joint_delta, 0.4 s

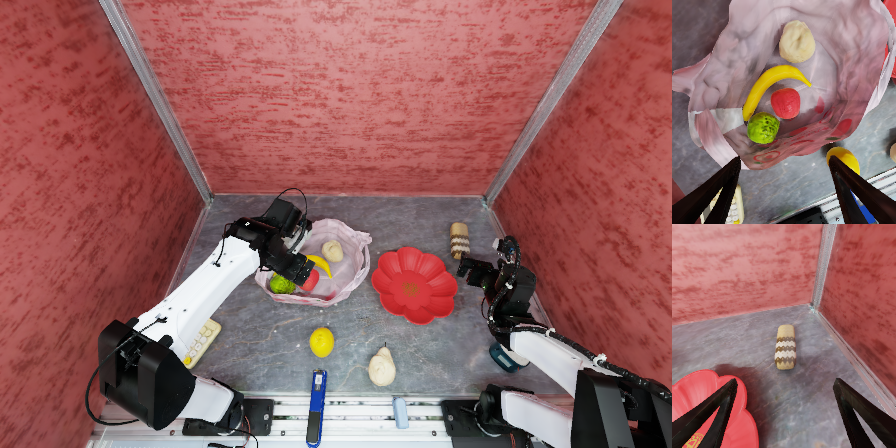R joints -7 71 21 31 4 5, 360 -360 142, 92 -18 -33, -20 -98 -4, 96. L joints -23 87 78 -62 1 6, 309 171 175, 28 -13 -95, -48 -87 -2, 91. Camera -51 59 798, 63 0 -77, 0 -100 1

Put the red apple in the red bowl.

R403461664057442468500 L506651570524524597499
